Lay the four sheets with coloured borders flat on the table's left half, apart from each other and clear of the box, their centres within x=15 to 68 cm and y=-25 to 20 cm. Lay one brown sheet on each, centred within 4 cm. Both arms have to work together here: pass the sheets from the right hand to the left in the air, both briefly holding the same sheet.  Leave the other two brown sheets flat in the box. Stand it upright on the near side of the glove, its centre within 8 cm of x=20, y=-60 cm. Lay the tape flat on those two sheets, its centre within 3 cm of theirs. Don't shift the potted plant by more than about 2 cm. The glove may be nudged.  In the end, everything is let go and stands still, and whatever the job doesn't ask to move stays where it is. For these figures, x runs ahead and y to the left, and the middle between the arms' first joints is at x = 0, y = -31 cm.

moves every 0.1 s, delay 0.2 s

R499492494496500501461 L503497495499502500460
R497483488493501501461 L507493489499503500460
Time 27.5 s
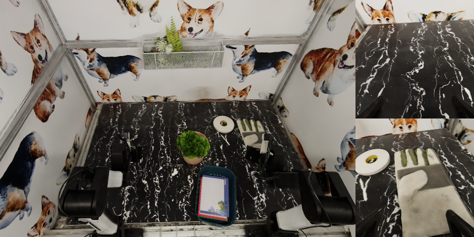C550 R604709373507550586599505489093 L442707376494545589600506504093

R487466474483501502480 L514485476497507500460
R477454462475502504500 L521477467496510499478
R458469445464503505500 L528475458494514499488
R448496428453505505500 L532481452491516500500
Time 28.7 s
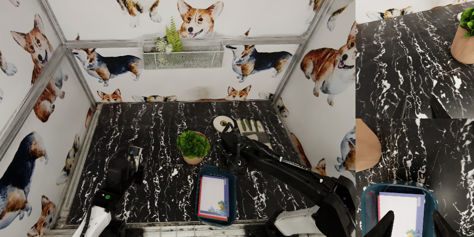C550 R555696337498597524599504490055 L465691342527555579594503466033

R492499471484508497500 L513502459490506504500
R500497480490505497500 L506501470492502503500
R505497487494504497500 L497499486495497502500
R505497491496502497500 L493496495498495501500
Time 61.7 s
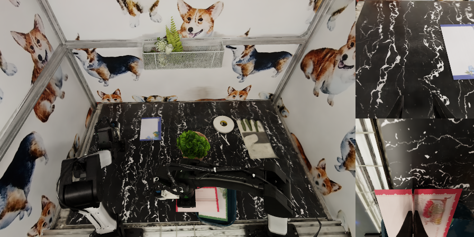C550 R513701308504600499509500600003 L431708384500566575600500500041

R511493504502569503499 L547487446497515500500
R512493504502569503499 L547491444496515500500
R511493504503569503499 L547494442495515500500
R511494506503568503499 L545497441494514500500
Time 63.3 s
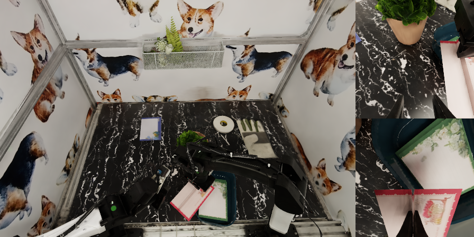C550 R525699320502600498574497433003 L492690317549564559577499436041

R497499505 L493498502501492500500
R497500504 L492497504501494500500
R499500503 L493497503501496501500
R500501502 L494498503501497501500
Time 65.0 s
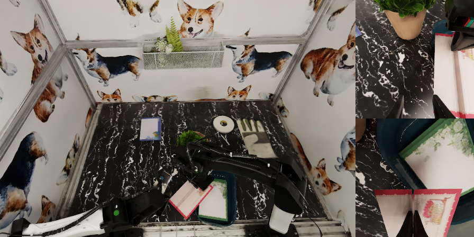C550 R524699321501600500572499431003 L493691314545565561580501440041

L543502484501508498500
L537505492501505496500
L525509502501501495500
L519511507501500495500
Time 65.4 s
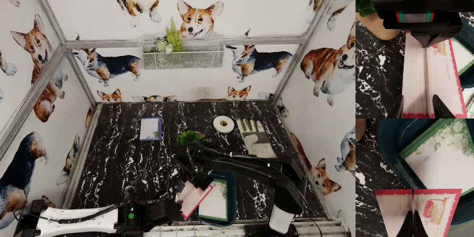C550 R524699321501600500572499431003 L505694307549568555572504431041

L514516509501500496500
L510522509
L506519506500501500488
L504512502500502500488
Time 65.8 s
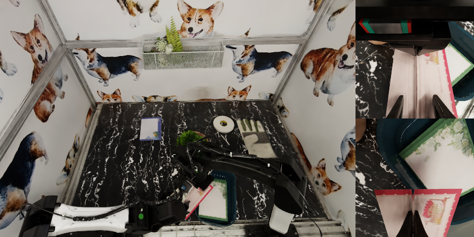C550 R524699321501600500572499431003 L511696308551566556573502431041

R499499498 L500511500499502501464
R498499498 L498511499499502502470
R499499498 L498512499499502502489
R498499499 L497512499499502502500
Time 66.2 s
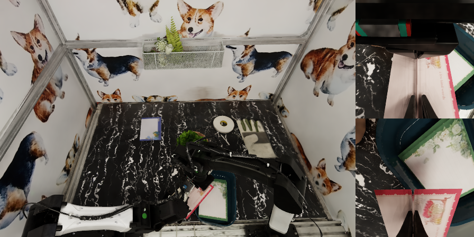C550 R525699321502600500572498431003 L512697309552564556573501432007

R497499499 L497511499499501502500
R497499498 L496510499498501503500
R497499498 L496510498498501504498
R497499499 L495510498498501504498
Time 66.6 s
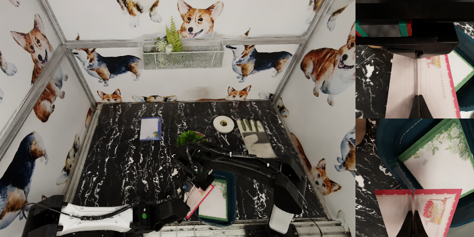C550 R526699321503600501572498431003 L513698310554563557572500431002

R497500499 L495509498498500504498
R497500499 L495508498498500504498
R496499498 L495508498498500504498
R497499499 L495506498499500503498
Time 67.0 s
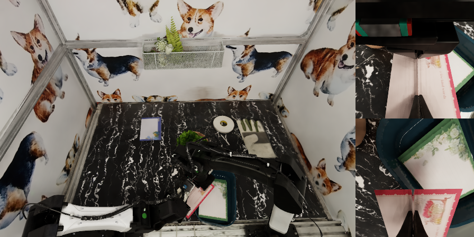C550 R526699322503600500572498431003 L513698310554563556572500431002

R497499499 L496505498
R497498499 L496505498
R498498499 L497505498
R498498499 L497504499
R498498499 L497504499
R498498499 L497503499
R499498499 L497503499
R499498500 L498503499
R499498500 L498503499
R499498500 L498503499
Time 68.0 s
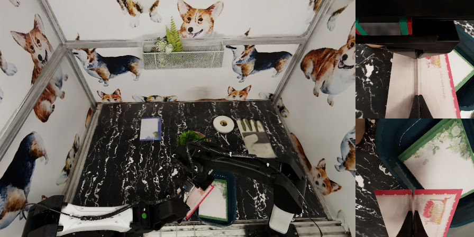C550 R525700321502600500572498431003 L513698310553563556572500431002

R499498500 L498503499
L498503500
L498503500
L498503500
L498503499
L498503499
R499499500500500501540 L498503500
R499499500501500501540 L498503500
R505489504502499499537 L501497501
R514484508503497494513 L511481504503500492498
R531485510502488492507 L501481508503498492498
R548488508502479491500 L492482511503496493498
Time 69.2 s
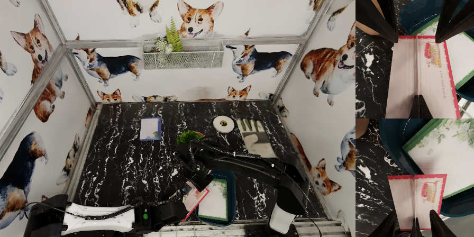C550 R522696321494600498570503429050 L509705309547570554572504431002

R567506506502462490500 L468486520503491494498
R576522502502447489500 L447492527502487497498
R564532500501447488500 L432498536502484499498
R544530502502451490500 L430500540502485501498
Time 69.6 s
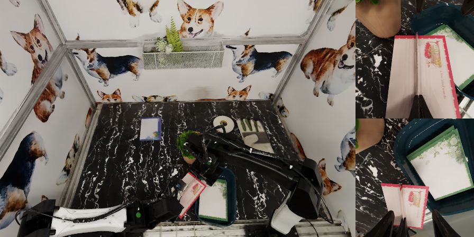C550 R532689324491600500580507441054 L503701312548567557577500436002

R524523503502465492500 L434505547501487503498
R515517502502476493500 L442507550500491503498
R513513502501485493500 L451507554501495502498
R513512501501490492500 L460502560504499500498
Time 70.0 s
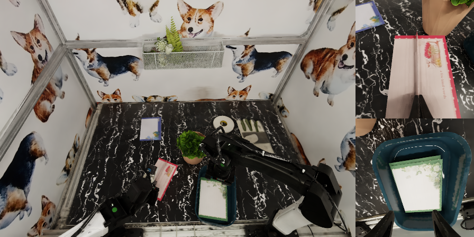C550 R544695324494600499596505474054 L476702328530566569592499461002

R514512500500492492500 L465496568508500499498
R514512500500494492500 L464487576513499498498
R513511501501495492500 L462474587518497499498
R510508502501497493500 L456468594521495500498
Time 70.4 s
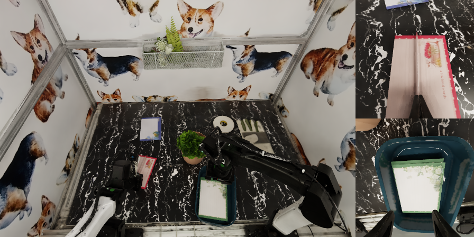C550 R544695324494600499598505481054 L456713341516577561598497479002

R507505502501499495500 L451469595521493502498
R505504501500500497500 L446475592518491503498
R503504499 L447479585516490504498
R502503499 L447481580514490504498
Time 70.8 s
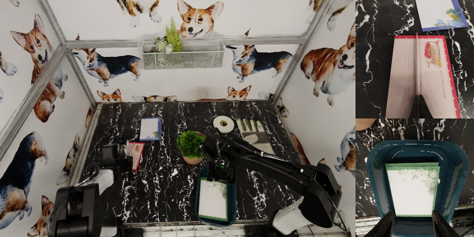C550 R546697325499600501599501485054 L440714364509575565599496491002

L457482564513492504498
L465483550511493504498
L478484531509495504498
L486485522508497503498
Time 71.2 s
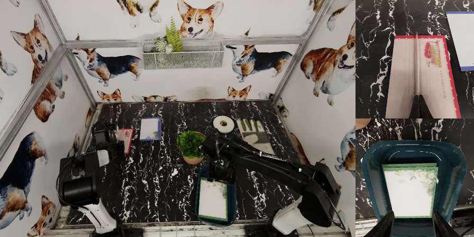C550 R547698325500600500599500485054 L426714384502572570600497501002

L490485516508498503498
L491486515508498503498
L491486515508498503498
L491486515508499503498
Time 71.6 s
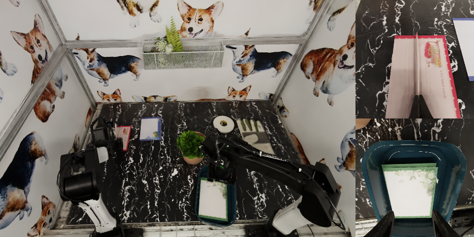C550 R547698325501600500599500485054 L424714386500571570600498502002

L492487514507499503498
L494490511505499502498
L497493506503500502498
L499498502
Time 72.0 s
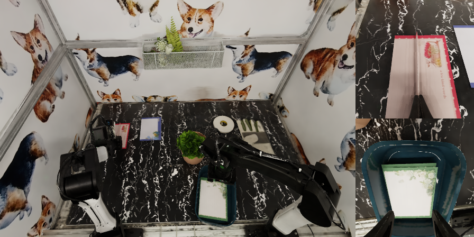C550 R547698325501600500599500485054 L422712389498568574600499503002

hold
hold
L501502499
L501502499
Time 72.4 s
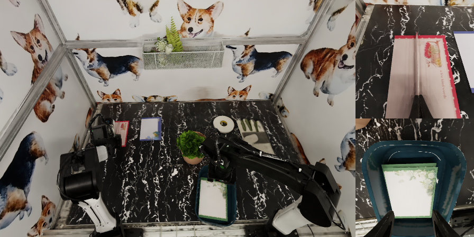C550 R547698325500600500599500485054 L422710391497566575600500504002

L501502499
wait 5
R500507500 L500505509
R500515500500499499500 L500509518
R500533501 L499515535
R497545504 L499517547
R495547506501498501500 L501516541
R492539509503498502500 L503513528
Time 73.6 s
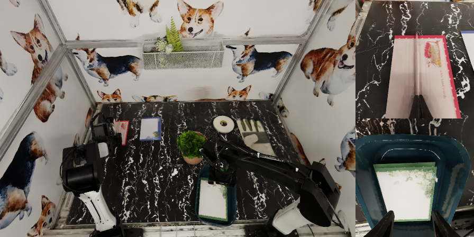C550 R549704323503600498599497485054 L420715397497567574600500504002

R489527512504498504500 L504511512
R490520511505498504500 L502509507
R493517508504498503500 L503504506503499499498
R496516505503498502500 L503501505
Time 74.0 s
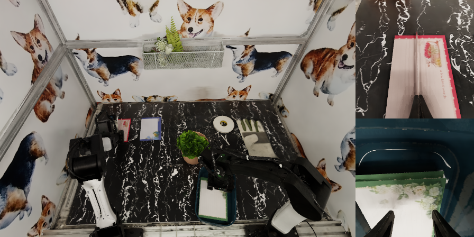C550 R549716323504600497599496485054 L420721405497568573600501503002

R496511504502498502500 L504502503501499498531
R497509504502498501500 L504502501500500498531
R498507503502498501495 L504492501500500498530
R499507503501498500495 L504482501500500498510
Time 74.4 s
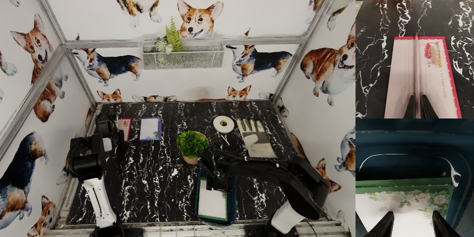C550 R548719324502600498599498484054 L419722406496566575600501504022

R499507502501498500493 L506461498500500499505
R500507502501498499495 L509440494
R501506501501498499488 L521433479503504499500
R502506500500498499490 L532438465503508499500
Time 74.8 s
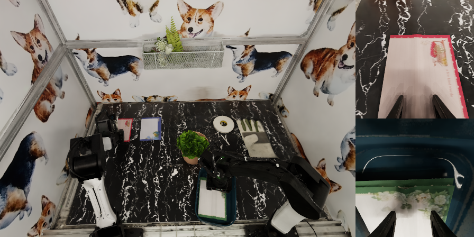C550 R547719324500600499599499485047 L420720405497568573600501504041

R502506500500498498460 L543463447501511499500
R502506500500498498464 L550488435497513498500
R504505499499498497486 L553499432496515498500
R505505498499498497500 L552496434497515499500
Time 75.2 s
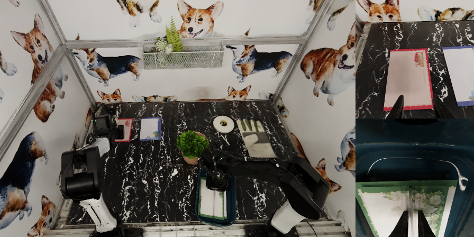C550 R546719325499600500599501485009 L428701396501564577600502498041

R504494498499499497500 L551490437500515499500
R504483499499499497500 L551488437501515499500
R503459499499499497499 L551491436500515499500
R501436500 L550494435498515499500
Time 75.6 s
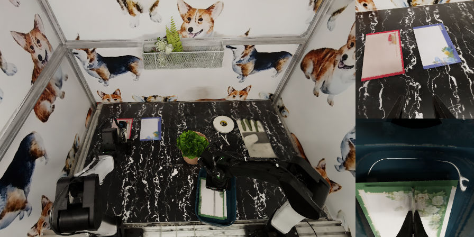C550 R546719325499600500599501485003 L444699375512566575599501484041

R485434500501511500499 L548497434497514499500
R475443496502521500499 L545501432496512500500
R462466487500538499499 L542504431495511500500
R451483483498550498499 L539506431494509500500
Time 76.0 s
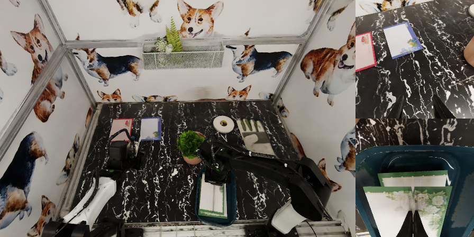C550 R543705326499600500598501481003 L462693357526562574594502465041

R456492487499549498499 L536508433493507501500
R465492492500543499499 L533509434493506502500
R482489497501530500499 L528511438493504503500
R492487500501519500499 L523510444494501503500
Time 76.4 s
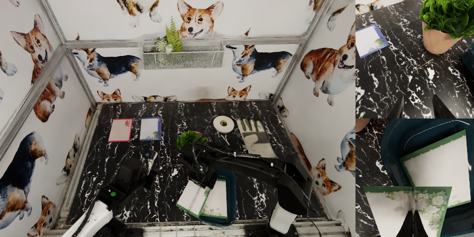C550 R528702322501600498585498448003 L481690335542561568585501447041

R498489500501511500499 L512507460496496503500
R499489500501506500499 L504501476499493502500
R498490500501504500499 L495497494501490500500
R498490500501503500499 L492496502501490499500
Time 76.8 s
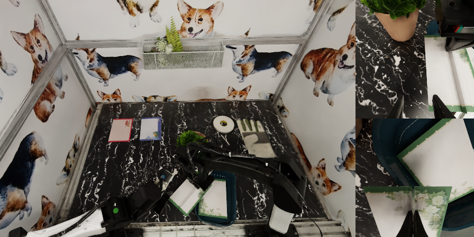C550 R525702321501600498574498433003 L494692315549566557575500434041

R498491500 L491496505501492499500
R500495499 L493496504501495499500
R501498499 L495496502501497499500
L496496502501497499500
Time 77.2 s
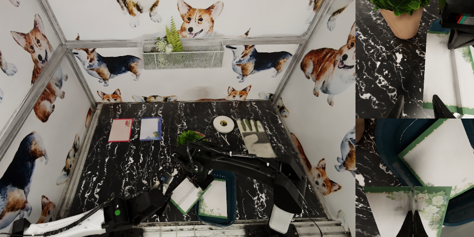C550 R525700321501600499572499430003 L493692314545566560579501439041

L497496501
L498496501
L499498500
hold
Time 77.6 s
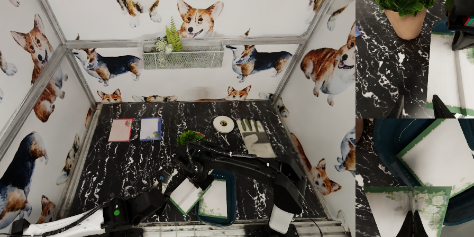C550 R525699321502600499571498430003 L492692315544565562581501441041

hold
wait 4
L508501495500502500500
L516501491500504500500
L532501484500508500500
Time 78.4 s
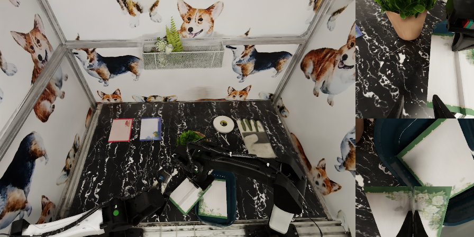C550 R525699321502600499571498430003 L492691315544565562581501442041

L544499480500509499500
L545499485500508497500
L539501492501505495500
L527506502501501495500
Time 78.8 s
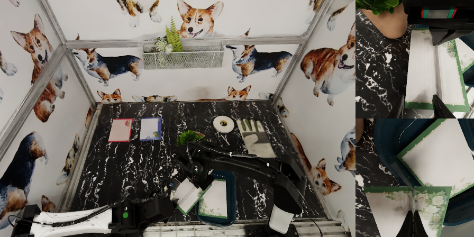C550 R525699321502600499571498430003 L501694308548568556574504432041

L520509507501500494500
L515513509501499495500
L511518509
L507515507500501499488
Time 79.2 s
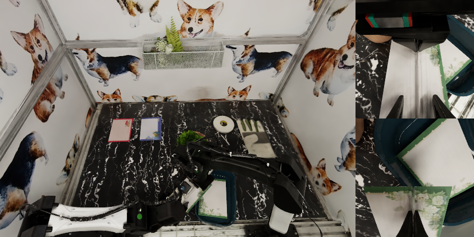C550 R525699321502600499571498430003 L510696307551567555572502431041

L504511504500501500488
R498499498 L500511501499502502464
R499499498 L498511499499502502470
R499499498 L497511499499502502490
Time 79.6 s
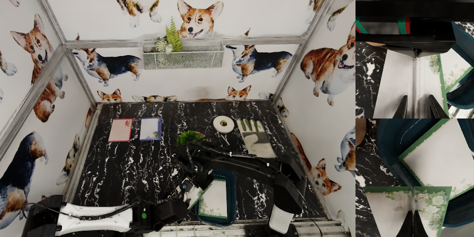C550 R525699322502600500571499430003 L512697309552564556573500432020

R497499499 L497511499
R497499500 L497510499499501502500
R497499499 L496510498498501503500
R496499499 L496509498498501503498
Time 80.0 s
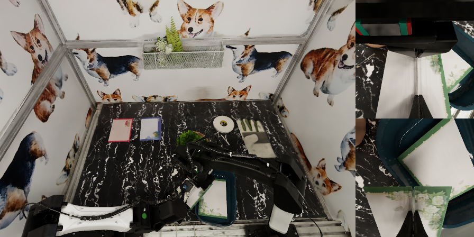C550 R526699322503600500572498431003 L513698310553563556572500431002

R496499499 L496509498498501504498
R496499499 L495509498498500504498
R496499499 L495509498498500504498
R496499499 L495508498499500503498
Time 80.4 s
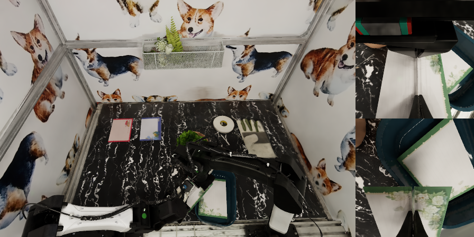C550 R526699322504600501572498431003 L513698310554563556572500431002

R496499499 L495507498499500503498
R496499499 L495507498499500503498
R497499499 L496505499499500503498
R497499498 L497505499
R498499498 L497505499
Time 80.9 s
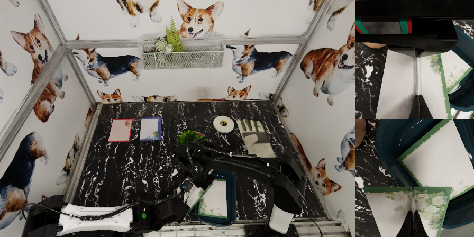C550 R526699322504600500572498431003 L513698310554563556572500431002

R498499498 L497504499
R498499498 L497504499
R498499498 L497504499
R498499499 L497504499
R498499499 L497504499
R498499499 L497504499
R498499499 L496504499
R498499499 L496504500
R498500499500500501540 L496504500
R498500500500500501540 L497504500
R505490505502498499537
R520483511505498493514 L508485503502499494498
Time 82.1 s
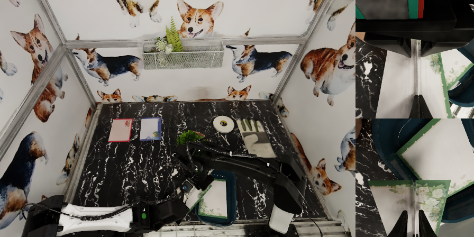C550 R523699320497600496571499429029 L511702309551567554571502430002

R538481513506489491507 L500484507502496494498
R554484513506481490500 L491485511502494494498
R573503512506464488500 L470486520503488495498
R584522510506450487500 L452491526503483496498
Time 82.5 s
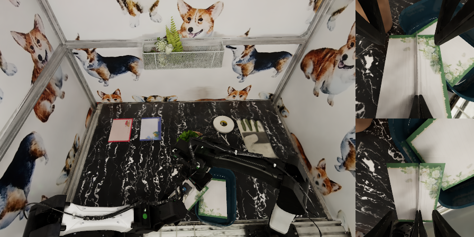C550 R521692321490599496572505431054 L509703309549569554572503431002

R573532506505449486500 L433497531502478499498
R554530507505453488500 L425500533502476501498
R532521508505466490500 L421505529501477502498
R523516507505477491500 L421510523500480503498
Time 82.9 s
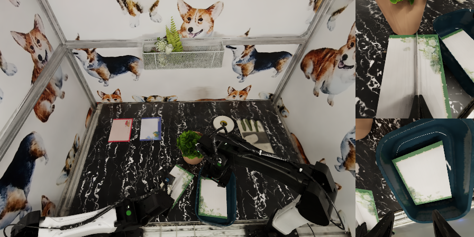C550 R540693322492600496591506459054 L493700318541565564585499447002

R521512507505486490500 L423516517499483504498
R521511505504491490500 L427519513498487505498
R522512505503494489500 L432519511498491504498
R522512504503495489500 L437516512500494503498
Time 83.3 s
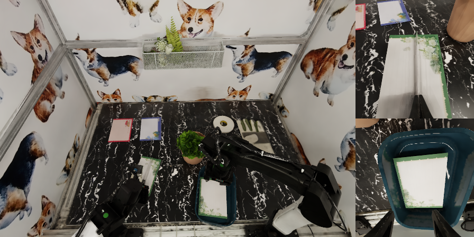C550 R541695323491600497597508478054 L463702328517564575598498480002

R521510505503496489500 L446511514502499502498
R517506506504498491500 L453506520505502502498
R513504506504499493500 L467498524509506503498
R509503504502500494500 L476490526512508506498
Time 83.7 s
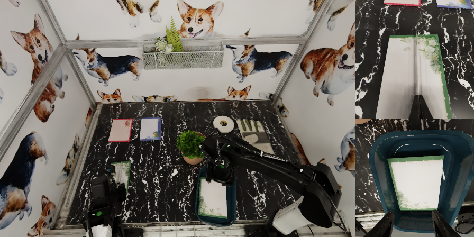C550 R544697323495600497598505482054 L435712328495572569599497510002

R506502502501500496500 L488482525514509508498
R503501501 L493480521513508508498
L496482516511506507498
L497485512509505505498
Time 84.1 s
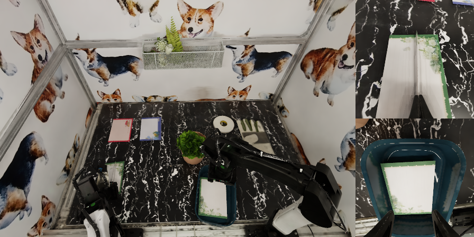C550 R547697324500600500599500484054 L428714331497572570599495509002

L497488510507504505498
L498489510506504504498
L498491508505503504498
R498499500 L499493506504502503498
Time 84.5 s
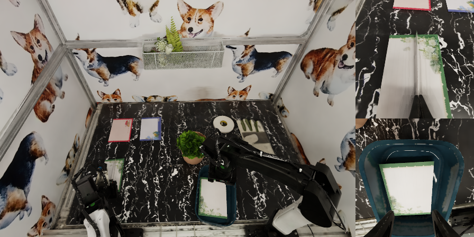C550 R547698324501600500599499484054 L428712333497568573600497506002

R498499500 L499496503
R498499500 L500498502
R498499500
R498499500
